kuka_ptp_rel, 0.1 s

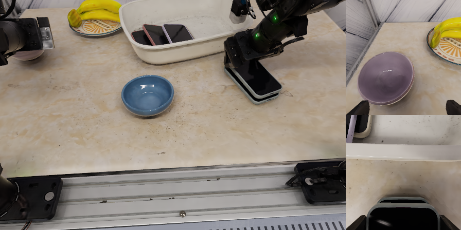R joints 21 93 42 -10 0 1, 335 -181 43, 48 17 -86, 34 -94 0, 75. L joints 3 85 25 33 -9 0, 383 352 110, 88 20 -44, 18 -98 -8, 87. Camera -155 14 410, 65 -2 -76, -5 -100 -2

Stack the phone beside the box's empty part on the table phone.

R: PTP_REL {A1 -0.05, A2 0.70, A3 -0.42, A4 1.09, A5 -0.03, A6 -0.04}
R: GRIP(60.6)
